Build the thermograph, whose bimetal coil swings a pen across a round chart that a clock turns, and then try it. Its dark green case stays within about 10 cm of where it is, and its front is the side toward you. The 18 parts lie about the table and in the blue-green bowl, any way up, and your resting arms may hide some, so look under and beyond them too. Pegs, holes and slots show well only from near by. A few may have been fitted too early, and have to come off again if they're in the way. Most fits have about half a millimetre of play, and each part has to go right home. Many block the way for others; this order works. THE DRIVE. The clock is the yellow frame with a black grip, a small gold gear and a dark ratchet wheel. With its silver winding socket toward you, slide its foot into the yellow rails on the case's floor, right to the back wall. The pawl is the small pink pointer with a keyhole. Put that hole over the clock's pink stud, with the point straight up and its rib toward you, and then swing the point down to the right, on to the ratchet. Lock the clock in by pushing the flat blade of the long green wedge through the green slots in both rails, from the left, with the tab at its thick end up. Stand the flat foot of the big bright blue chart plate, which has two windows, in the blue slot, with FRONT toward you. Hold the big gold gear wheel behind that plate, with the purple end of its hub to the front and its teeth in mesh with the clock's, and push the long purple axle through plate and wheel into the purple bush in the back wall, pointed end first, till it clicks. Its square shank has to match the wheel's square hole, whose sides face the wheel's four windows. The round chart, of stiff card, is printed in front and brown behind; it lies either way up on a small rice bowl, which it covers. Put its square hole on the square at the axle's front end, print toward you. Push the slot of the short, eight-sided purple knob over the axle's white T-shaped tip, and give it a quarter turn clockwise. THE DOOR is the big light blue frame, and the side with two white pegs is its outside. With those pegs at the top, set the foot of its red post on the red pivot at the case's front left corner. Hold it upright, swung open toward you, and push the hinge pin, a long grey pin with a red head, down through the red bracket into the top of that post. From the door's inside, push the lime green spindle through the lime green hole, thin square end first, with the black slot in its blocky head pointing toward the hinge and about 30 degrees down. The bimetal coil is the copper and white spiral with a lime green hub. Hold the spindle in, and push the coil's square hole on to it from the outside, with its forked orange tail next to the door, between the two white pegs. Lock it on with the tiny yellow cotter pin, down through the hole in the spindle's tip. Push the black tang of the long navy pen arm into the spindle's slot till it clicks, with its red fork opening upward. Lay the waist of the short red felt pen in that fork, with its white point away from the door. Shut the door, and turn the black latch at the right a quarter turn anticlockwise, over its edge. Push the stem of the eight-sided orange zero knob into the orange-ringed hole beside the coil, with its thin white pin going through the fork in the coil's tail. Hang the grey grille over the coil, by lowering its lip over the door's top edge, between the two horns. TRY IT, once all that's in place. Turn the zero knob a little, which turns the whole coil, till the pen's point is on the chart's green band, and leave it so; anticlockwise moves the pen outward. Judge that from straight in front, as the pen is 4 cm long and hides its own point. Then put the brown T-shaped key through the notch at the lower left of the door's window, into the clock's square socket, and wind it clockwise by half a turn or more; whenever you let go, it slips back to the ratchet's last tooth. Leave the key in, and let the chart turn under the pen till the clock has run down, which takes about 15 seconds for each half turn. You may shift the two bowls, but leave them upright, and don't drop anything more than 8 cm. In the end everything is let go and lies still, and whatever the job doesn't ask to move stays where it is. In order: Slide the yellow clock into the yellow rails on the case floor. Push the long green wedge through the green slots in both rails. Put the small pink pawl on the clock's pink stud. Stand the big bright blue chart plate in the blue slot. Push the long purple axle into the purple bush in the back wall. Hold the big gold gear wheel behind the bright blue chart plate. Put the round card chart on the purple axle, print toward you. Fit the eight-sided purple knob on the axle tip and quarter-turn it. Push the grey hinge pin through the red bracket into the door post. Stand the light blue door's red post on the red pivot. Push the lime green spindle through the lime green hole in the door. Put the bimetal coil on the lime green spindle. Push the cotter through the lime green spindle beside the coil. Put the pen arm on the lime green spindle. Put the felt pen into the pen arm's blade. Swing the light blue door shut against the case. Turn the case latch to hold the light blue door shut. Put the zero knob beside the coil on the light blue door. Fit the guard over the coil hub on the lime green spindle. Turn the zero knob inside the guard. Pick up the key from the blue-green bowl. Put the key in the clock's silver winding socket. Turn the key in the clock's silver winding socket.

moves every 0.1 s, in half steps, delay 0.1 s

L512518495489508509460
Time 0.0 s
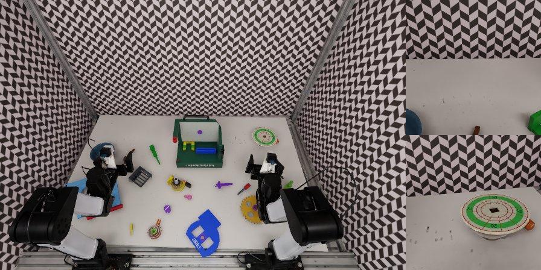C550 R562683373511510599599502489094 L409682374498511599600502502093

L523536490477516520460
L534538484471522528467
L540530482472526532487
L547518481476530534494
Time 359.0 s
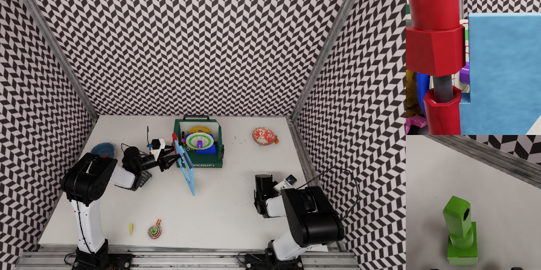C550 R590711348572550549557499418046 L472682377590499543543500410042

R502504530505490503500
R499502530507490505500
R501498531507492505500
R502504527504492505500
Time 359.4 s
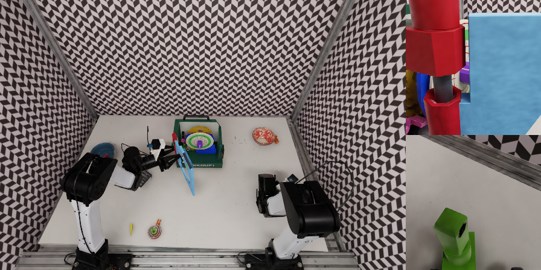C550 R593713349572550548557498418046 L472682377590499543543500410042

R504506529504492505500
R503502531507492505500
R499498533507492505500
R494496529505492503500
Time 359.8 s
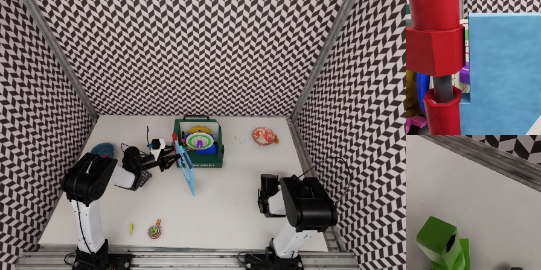C550 R595715350572550548556498417046 L472682377590499543543500410042

R491496526504492505500
R491496523504492505500
R491496523504492505500
R491498523504492505500
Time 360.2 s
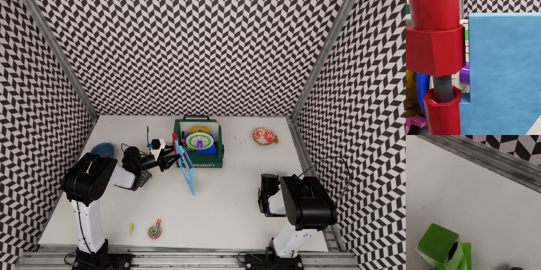C550 R595715350572550548556498417046 L472682377590499543543500410042

R493496522504492505500
R496496514504494502500
R497496508
R498496504
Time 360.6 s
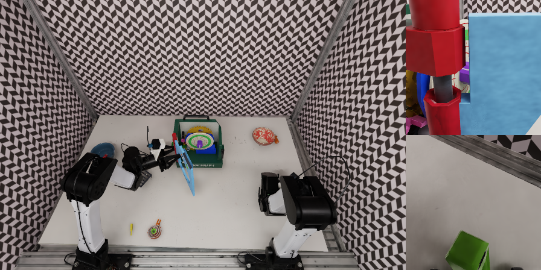C550 R594715353569551551559500419046 L472682377590499543543500410042

hold
hold
hold
R502502496
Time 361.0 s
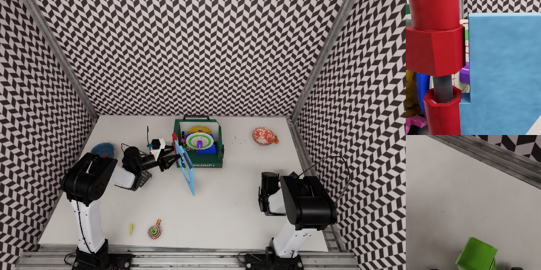C550 R594714353569550552559501420046 L472682377590499543543500410042

R502502496
R502502496
R502502496
R502502496
R502504496
R502504496
R502502496
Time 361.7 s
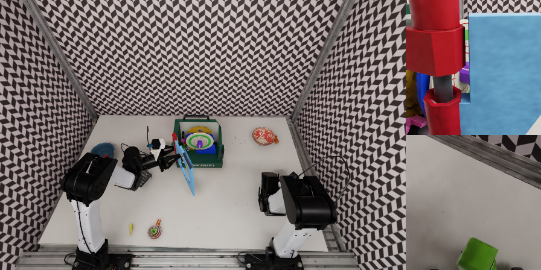C550 R594714353569550552560501420046 L472682377590499543543500410042

hold
hold
hold
hold
R500498500500502500460
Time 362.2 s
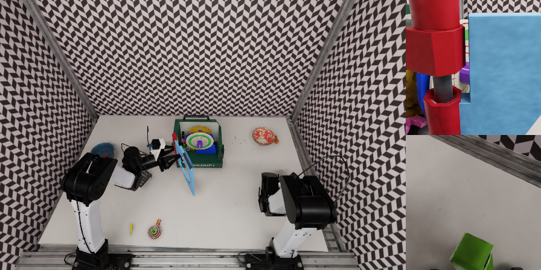C550 R594715353569550552559501420046 L472682377590499543543500410042

R500498500500502500460
R500498500500502500476
R498498501500500500481
R500498500500500500481
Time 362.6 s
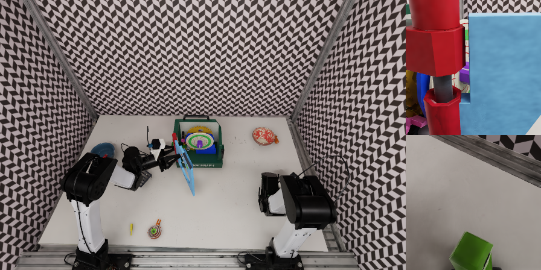C550 R594715353569551551559501420020 L472682377590499543543500410042

R500498500500500500481
R500498500
hold
hold
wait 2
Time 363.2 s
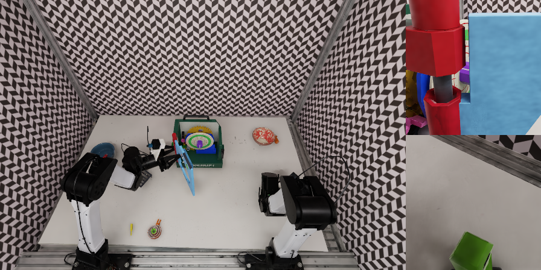C550 R594715353569551551559500420020 L472682377590499543543500410042

hold
R500498503
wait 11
R495496488484496500490
R489492472469490501490
R482484470462482501490
R475488468456476504490
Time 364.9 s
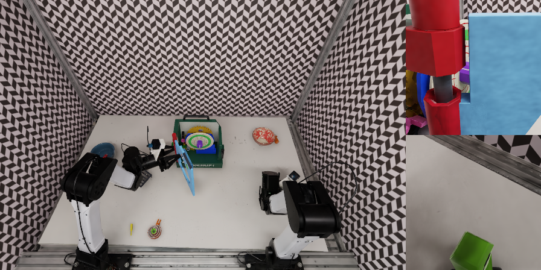C550 R594711352569552550560497420020 L472682377590499543543500410042

R469500464447470503490
R462504462443464504490
R456502459444462506490
R455498457447460506490
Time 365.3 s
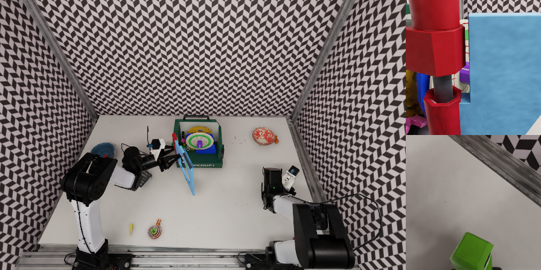C550 R591706349563561548569485429020 L472682377590499543543500410042

R456496459451460505490
R458496460454460505490
R461502465454460505490
R464506470456458507490
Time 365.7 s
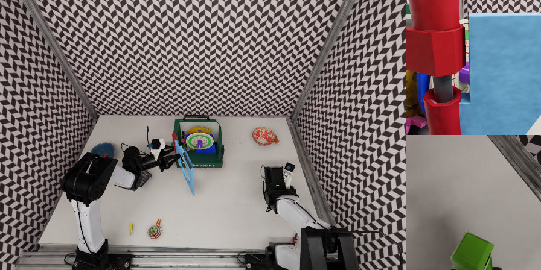C550 R586701345554570547579475444020 L472682377590499543543500410042

R469514474453458507490
R475520477451458505490
R477520480450458506490
R480524480450460506490
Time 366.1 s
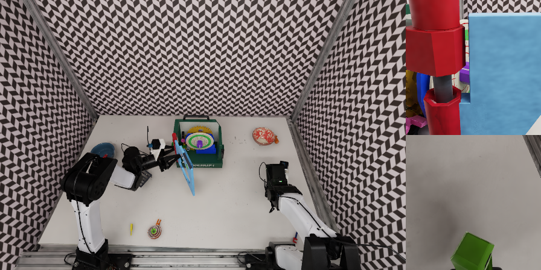C550 R582701343546578542588468465020 L472682377590499543543500410042

R480524480450460506490
R480524477450460506490
R480522477450460506490
R482522476450460506490
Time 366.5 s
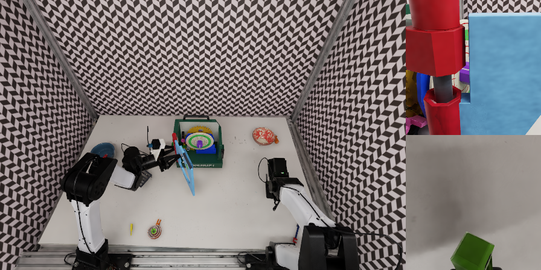C550 R581702342539586532592463488020 L472682377590499543543500410042

R482522476450460509490
R483520475450460509490
R483520475450462509490
R482520473448462508490
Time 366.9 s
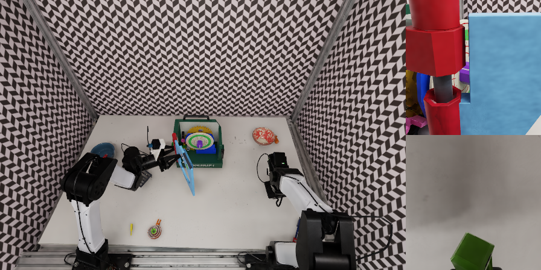C550 R580703342534592520592463512020 L472682377590499543543500410042

R481520472448462508490
R481518469447462509490
R481516469447462509490
R481516469447462509490
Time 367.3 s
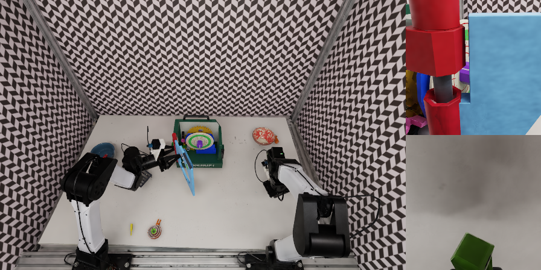C550 R579704342531595507589468533020 L472682377590499543543500410042

R481516466447462509490
R479516463445460510490
R477516464445460510490
R478514466445462510490
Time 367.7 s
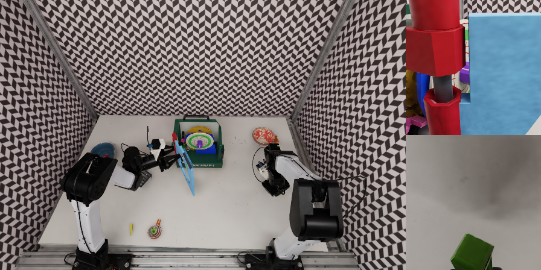C550 R578705341531595493582477553020 L472682377590499543543500410042

R479518473451466508490
R479520479456470507490
R482524476463478506490
R488526474470486505490
